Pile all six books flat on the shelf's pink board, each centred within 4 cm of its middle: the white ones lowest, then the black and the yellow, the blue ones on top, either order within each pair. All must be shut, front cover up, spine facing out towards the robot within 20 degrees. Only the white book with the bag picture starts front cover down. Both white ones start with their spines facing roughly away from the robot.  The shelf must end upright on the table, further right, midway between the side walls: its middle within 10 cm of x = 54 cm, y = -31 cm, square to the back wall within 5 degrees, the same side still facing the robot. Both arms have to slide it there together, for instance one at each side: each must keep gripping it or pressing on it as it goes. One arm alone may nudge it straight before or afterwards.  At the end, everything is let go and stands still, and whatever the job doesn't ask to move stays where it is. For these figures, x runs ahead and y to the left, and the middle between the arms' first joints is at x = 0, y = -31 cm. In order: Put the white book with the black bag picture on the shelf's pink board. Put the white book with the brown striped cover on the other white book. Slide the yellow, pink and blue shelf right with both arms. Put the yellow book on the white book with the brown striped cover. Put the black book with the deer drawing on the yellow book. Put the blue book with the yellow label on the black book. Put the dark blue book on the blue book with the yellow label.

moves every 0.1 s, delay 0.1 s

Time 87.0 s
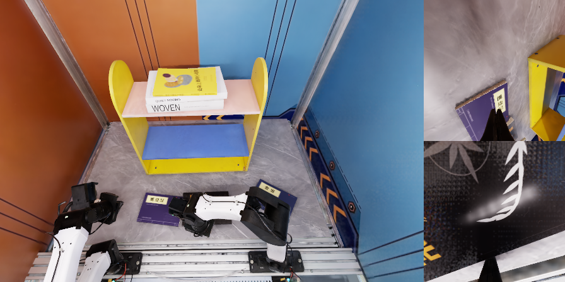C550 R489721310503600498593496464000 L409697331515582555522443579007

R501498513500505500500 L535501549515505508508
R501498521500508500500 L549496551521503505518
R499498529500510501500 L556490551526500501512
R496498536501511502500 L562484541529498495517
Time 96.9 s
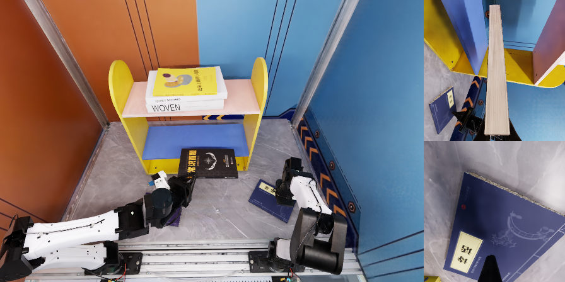C550 R578711342503599514475515404000 L484649339549519585502402520012

R549505477485529508500 L478381491513498498490
R535510479489523507500 L477380490513499497490
R515517484493514505500 L476382490513499497490
R505520491496508504500 L477387490513499497490
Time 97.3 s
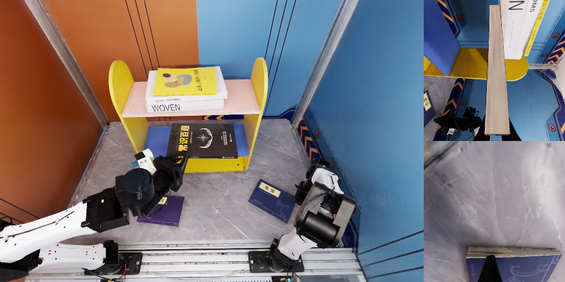C550 R596715336499600500447499415000 L480615337548509587502400509012

R501516497499505502500 L480403490511499499490
R499514497499504502500 L482416490510500499490
R499509497499504501500 L484434491508500499490
R500507497499504501500 L485446492506500498490
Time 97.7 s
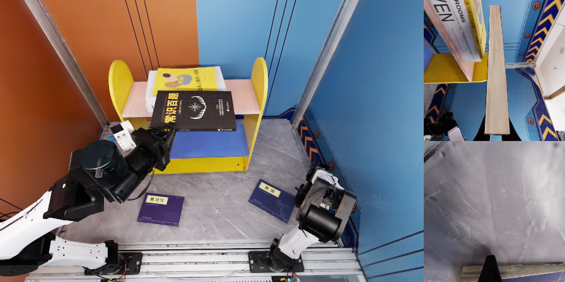C550 R597720336498600498445497416000 L476587335548500588503400498012

R499506496499504502500 L488463493504500497490
R498507495499503502500 L489474494503501496490
R497506494498503502500 L490481494503501495490
R497506493498503503500 L490480494503501494490
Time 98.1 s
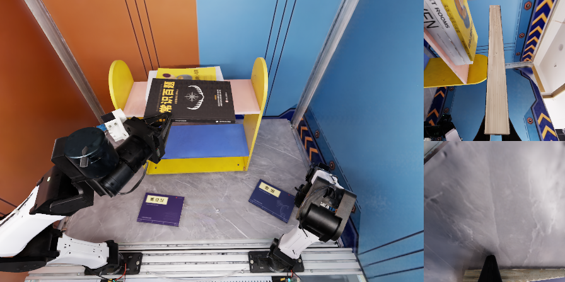C550 R597721336499600499445498417000 L476580335547500588507400496012

R496506493498503503500 L490478494503501492490
R496505493498503503500 L490477494503501491490
R496505493498503503500 L490477494503501491490
R496506493498503503500 L490479495502501491490
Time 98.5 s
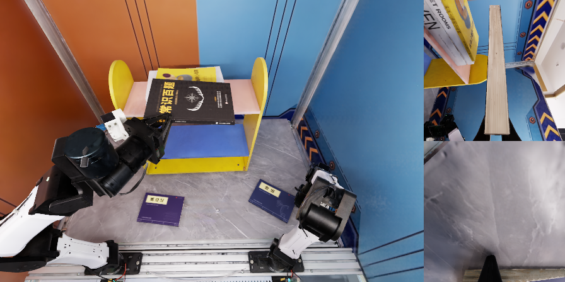C550 R597721336499600499445498417000 L475580335547500588508400496012

R496506493498503503500 L492483496502500492490
R496506493498503503500 L493488497501500494490
R496506493498503503500 L496493498501500497490
R496506493498503503500 L499498500
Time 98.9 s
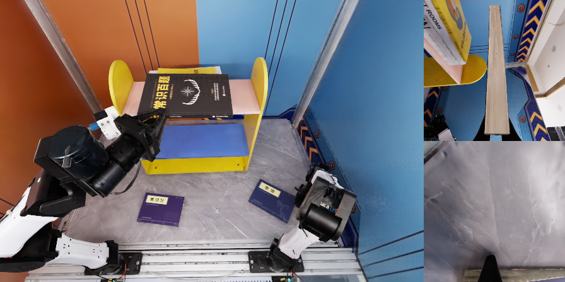C550 R597721336499600499445498417000 L473576333547495588502400493012

R496505493498503503500
R496506493498503503500 L502503501
R496506493498503503500 L502503501
R496506493498503503500 L502503501
R496506493498503503500 L502503500
R496506493498503503500 L502503500
R496506493498503503500 L502503500
R496505493498503503500 L502503501
R496505493498503503500 L502503501
R496505493498503503500 L502503500
R496505493498503503500 L502503500
R496505493498503503500 L502503500
R497506493498503503500 L502503500
R496505493498503503500 L502503500
R496505493498503503500 L502503500
R498500497498503503500 L501504515
R500495500498503503500 L501505529
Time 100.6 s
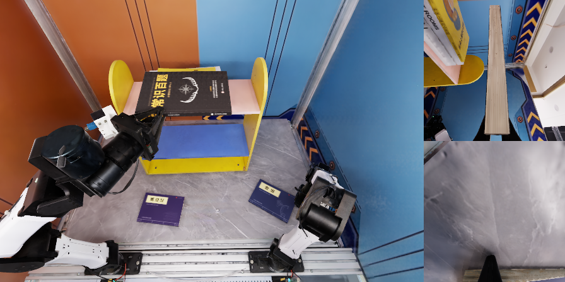C550 R597721336499600499445498417000 L473575333548494588500400493012

R494496501498500503500 L500507547498500501490
R488497503499498502500 L504508555
R482498504499495502500 L508507558497505499490
R476498507499493503500 L508502556498507497490
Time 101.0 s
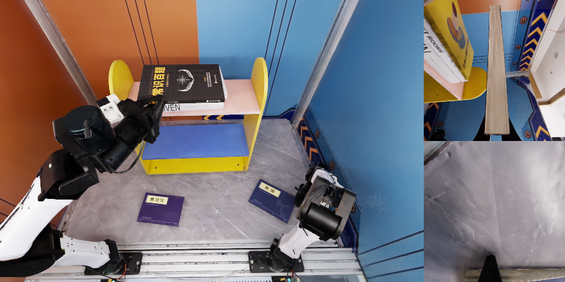C550 R597721337500600498445498416000 L470577347542496591504400494012

R470498510499490503500 L506496553500508495490
R468498512499489503500 L504490551501507494490
R465498513499488503500 L502485551502506493490
R466498513499488504500 L502482552504506492490
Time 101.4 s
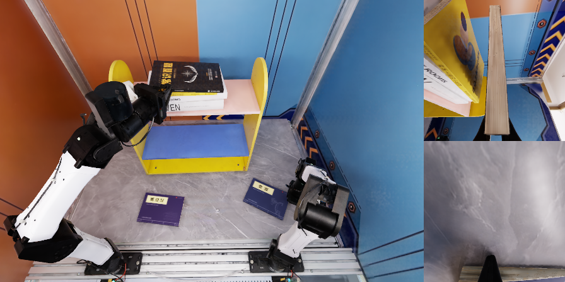C550 R590721341501600497457498410000 L470584369543504590508400501012

R466498513499489504500 L500483546504505492490
R467497514499489504500 L500485540503504493490
R466497515499488504500 L500488524502503493490
R465497515499488504500 L500493511501503493490
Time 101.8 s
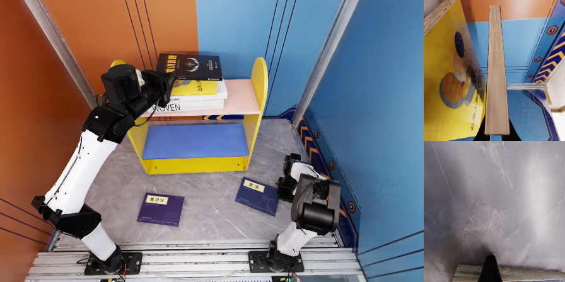C550 R579721346502600497475498403000 L470587389546506589506400504012

R464497514499488504500 L498500500499502494490
R464497513500489504500 L497505498498501494490
R464497512503489503500 L494505496497500494490
R464497512506489503500 L491497493499499493490
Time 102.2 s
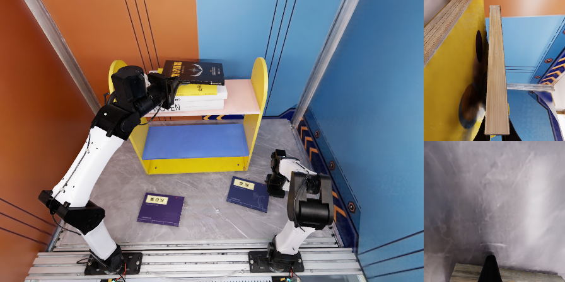C550 R569721351503600498491498400000 L472594393548511587505401510012

R464497512511489503500 L491495492500499495490
R465497510514490504500 L492494493500499496490
R464496507516490505500 L493494495500499497490
R462496509516489506500 L493494496500499497490
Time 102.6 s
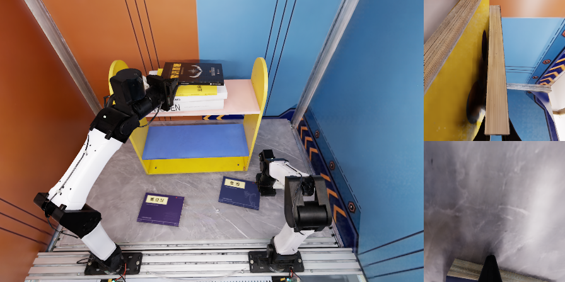C550 R559721354503600508506507400000 L471594392548511587503401511012

R463496510516490506500 L493494496500499497490
R465496511515491507500 L493494496500499497490
R475496509510494506500 L494494496
R484496507506498506500 L495494497
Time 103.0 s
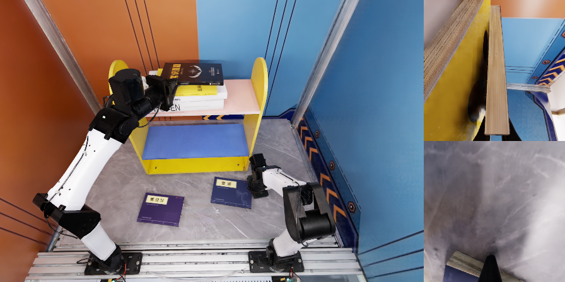C550 R550721355500598521518520404000 L471594392549511587502401511012

R495476504503500505500 L496494498
R502457500502501505500 L497495499
R502458500502501504500 L497495499
R500466503503501504500 L498495499
